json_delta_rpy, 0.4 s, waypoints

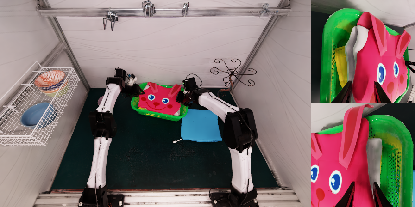R 539 -103 115, 56 25 -79, -19 -89 -42, 34. L 592 151 125, 33 -65 -69, -22 -76 61, 36. Camera -58 60 793, 64 -1 -77, -1 -100 0

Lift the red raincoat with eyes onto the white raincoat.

{"right": {"position": {"x": 3.2, "y": -0.1, "z": 0.9}, "rotation": {"roll": -0.3, "pitch": -1.0, "yaw": -0.4}}, "left": {"position": {"x": 1.9, "y": 1.6, "z": -5.5}, "rotation": {"roll": 0.4, "pitch": -0.2, "yaw": 0.8}}}
